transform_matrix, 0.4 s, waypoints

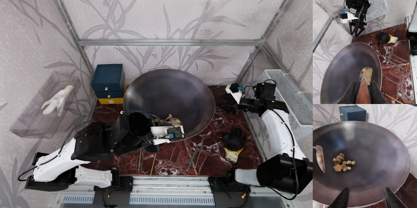R 341 -248 304, 53 73 -42, 83 -55 10, 50. L 110 33 436, 48 -75 -46, -82 -20 -53, 19. Camera -117 70 881, 60 1 -80, 1 -100 -1
right matrix: 0.162 0.829 0.535 0.341 0.403 -0.551 0.731 -0.248 0.901 0.097 -0.423 0.304; gripper: 0.050
left matrix: -0.310 -0.823 0.476 0.110 -0.633 -0.195 -0.750 0.033 0.710 -0.534 -0.460 0.436; gripper: 0.019

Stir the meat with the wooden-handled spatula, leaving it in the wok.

right matrix: 0.238 0.843 0.482 0.342 0.367 -0.538 0.759 -0.256 0.899 -0.004 -0.438 0.298
left matrix: -0.293 -0.796 0.529 0.120 -0.636 -0.251 -0.730 0.028 0.714 -0.551 -0.432 0.438; gripper: 0.000
